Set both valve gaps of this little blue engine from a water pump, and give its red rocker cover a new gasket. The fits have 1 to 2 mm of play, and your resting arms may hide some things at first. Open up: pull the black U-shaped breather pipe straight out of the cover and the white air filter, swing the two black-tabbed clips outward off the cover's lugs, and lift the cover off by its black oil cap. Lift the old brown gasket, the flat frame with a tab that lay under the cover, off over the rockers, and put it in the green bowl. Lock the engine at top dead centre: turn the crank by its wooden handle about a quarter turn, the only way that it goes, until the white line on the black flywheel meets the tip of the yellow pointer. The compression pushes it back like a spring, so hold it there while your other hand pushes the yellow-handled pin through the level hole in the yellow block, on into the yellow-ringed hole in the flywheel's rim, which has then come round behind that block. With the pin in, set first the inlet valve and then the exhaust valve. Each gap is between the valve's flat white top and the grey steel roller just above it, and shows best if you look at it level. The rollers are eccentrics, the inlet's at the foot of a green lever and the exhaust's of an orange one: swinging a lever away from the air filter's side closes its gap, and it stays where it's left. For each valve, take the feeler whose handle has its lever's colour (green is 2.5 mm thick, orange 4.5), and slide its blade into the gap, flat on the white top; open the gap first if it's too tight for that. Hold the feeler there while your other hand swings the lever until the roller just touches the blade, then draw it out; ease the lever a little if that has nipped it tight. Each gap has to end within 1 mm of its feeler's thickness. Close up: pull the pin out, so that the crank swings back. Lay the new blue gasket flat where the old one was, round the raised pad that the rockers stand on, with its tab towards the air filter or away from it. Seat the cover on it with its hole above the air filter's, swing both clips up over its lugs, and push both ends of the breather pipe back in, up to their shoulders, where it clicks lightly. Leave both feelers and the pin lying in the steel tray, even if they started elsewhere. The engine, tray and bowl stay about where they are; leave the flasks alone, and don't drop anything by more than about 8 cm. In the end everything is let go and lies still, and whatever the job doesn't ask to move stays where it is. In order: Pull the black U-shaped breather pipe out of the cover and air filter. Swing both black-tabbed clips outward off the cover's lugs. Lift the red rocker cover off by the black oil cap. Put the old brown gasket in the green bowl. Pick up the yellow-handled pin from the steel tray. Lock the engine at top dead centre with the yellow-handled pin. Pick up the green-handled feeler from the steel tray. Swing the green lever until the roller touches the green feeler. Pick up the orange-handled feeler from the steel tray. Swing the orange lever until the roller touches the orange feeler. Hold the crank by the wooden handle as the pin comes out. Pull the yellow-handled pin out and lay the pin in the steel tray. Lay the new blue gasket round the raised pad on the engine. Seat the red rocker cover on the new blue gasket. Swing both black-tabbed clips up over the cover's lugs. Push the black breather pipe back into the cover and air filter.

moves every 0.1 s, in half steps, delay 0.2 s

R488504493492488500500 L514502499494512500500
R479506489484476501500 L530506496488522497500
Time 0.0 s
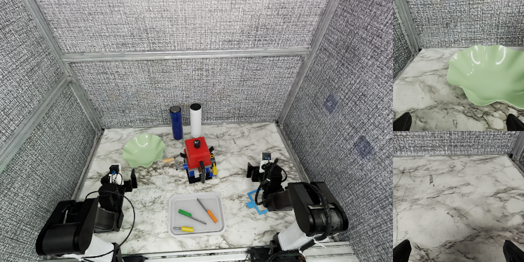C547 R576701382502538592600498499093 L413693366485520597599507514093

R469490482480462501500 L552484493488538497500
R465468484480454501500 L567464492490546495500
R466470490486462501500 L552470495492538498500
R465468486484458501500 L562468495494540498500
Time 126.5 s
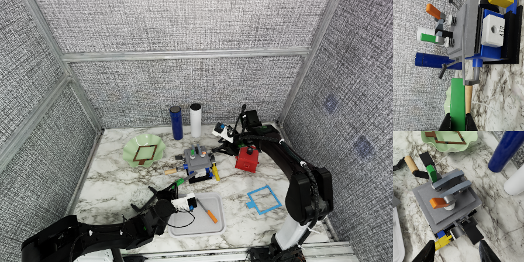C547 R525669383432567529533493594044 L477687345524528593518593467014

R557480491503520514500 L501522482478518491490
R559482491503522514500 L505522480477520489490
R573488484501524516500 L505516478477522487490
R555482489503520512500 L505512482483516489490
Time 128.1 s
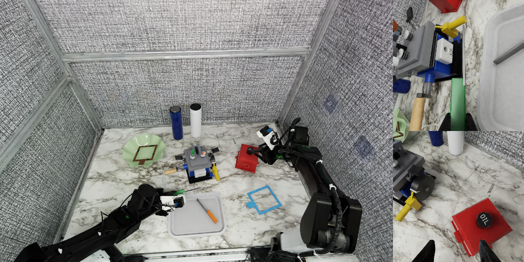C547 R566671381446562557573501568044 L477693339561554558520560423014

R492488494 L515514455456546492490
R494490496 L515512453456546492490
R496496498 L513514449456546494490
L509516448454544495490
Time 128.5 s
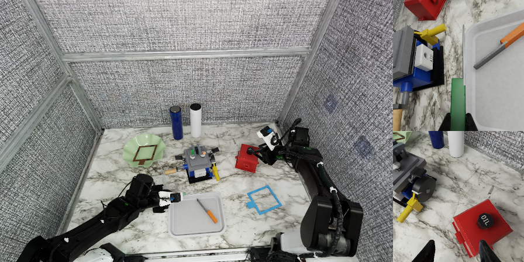C547 R566670380445560559573500568044 L478695336571561535509542410014

L507514446454544497490
L503514442452544499490
L507510446454544499490
L509508450454542499490
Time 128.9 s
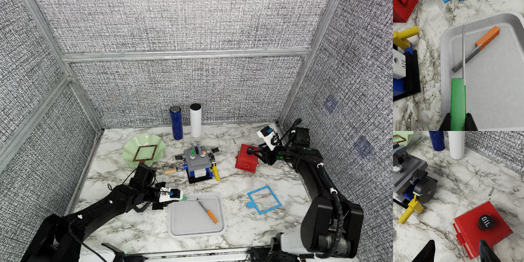C547 R565670380445559559573500568044 L479698334574567510493522403014

L520524459470530498490
L528538467482518499490
L525550449490512497490
L521554443492510496490
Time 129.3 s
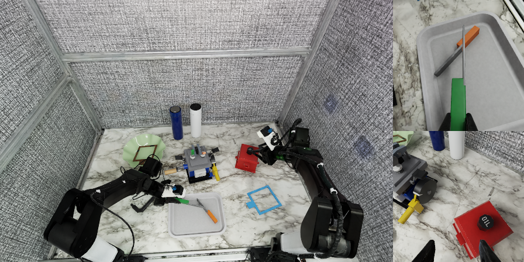C547 R565670380445559559573501568044 L482702333572569491480508402014

L511548447492508496490
L504542464492504496490
L501534476492504496490
L499534478492502498490
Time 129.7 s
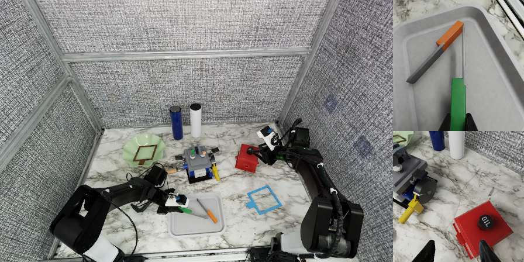C547 R565670380445559559573501568044 L484710327571569487476506403014

L497530476490502497490
L497522474490504497490
L497520474490504499490
L495518474490504499490
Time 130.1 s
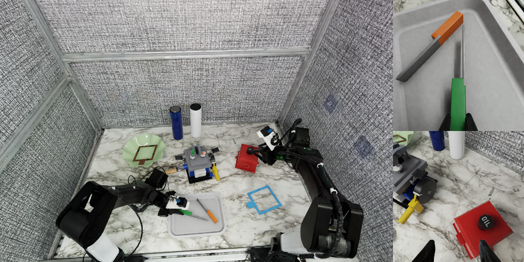C547 R565670380445559559573501568044 L484715327571569487476506403014

L496516472490504499490
L492516465484504497490
L490514461480504497490
L492510462480504495490
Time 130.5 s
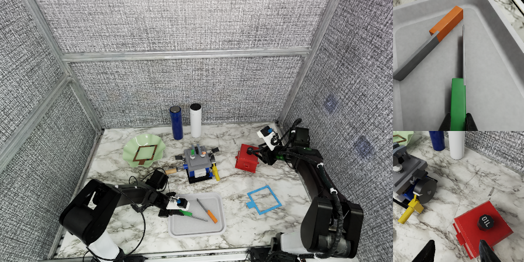C547 R565670380445559559573501568044 L484717327571569486476506403014

L492508462482504497490
L492506464484502499490
L492504465486502499490
L492504465486504499490
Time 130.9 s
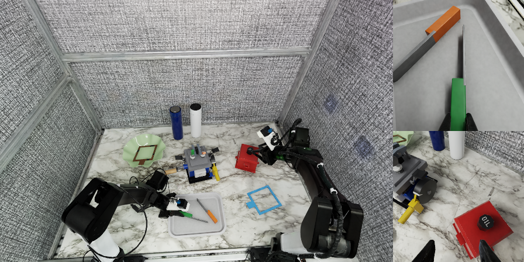C547 R565670380445559559573501568044 L485718326572568485476504403014

L490504467486504499490
L492502471488504499490
L493502478492502500490
L495500488
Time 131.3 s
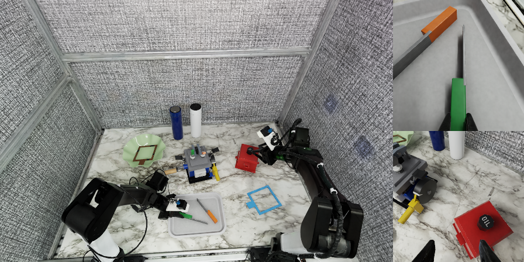C547 R565670380445559559573501568044 L484718324572567482475501403014

L498500496
hold
L500498504
L500498504
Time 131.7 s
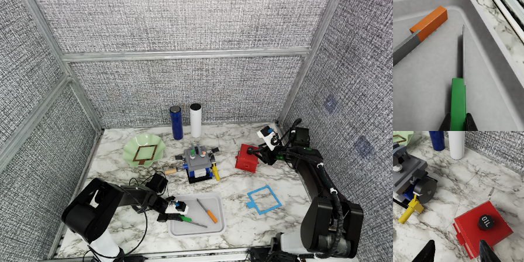C547 R565670380445559559573501568044 L484718322572566479475498403014

hold
L500498504
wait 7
R491520483496508492500 L500500502500500500514
R482538469493518484500 L500500504500500500505
R469544450493520484500 L500496500498500500515
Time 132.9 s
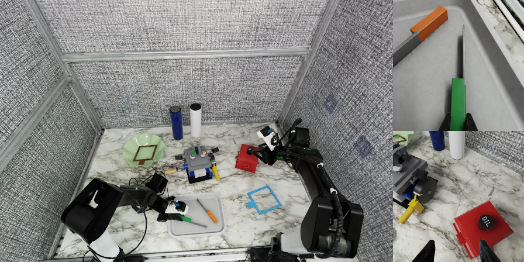C547 R565671380445560558573501568044 L484718322572566480475498403014

R471530450499520486500 L498494498496500502507
R476520459503522490500 L498490494494500502506
R474522461502522492500 L498480492494502500500
R470524460502520492500 L498468494494502498500
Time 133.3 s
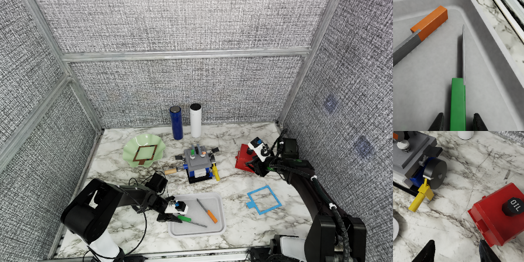C547 R557680368453569555576500565044 L483718321572566479475497403029

R472522462502520492500 L500462494494504496500
R472520464504522494494 L496452494494504496500
R470522464504524494494 L492446492492504496500
R472520466504524496500 L491444489492502496500
